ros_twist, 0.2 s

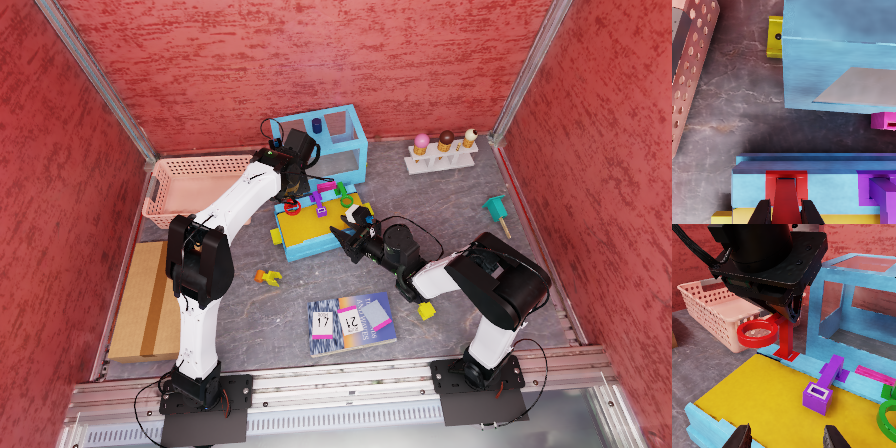R 341 -18 140, 69 71 -11, 72 -70 1, 35. L 469 114 129, 48 13 -87, 25 -97 -1, 14. Camera -119 4 887, 53 -1 -85, -6 -100 -2

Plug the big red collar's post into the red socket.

right_twist: {linear: {x: 0.000, y: 0.000, z: 0.000}, angular: {x: 0.00, y: 0.00, z: 0.00}}
right_gripper: {position: 0.036}
left_twist: {linear: {x: 0.011, y: 0.007, z: -0.022}, angular: {x: 0.00, y: 0.00, z: 0.00}}
left_gripper: {position: 0.000}
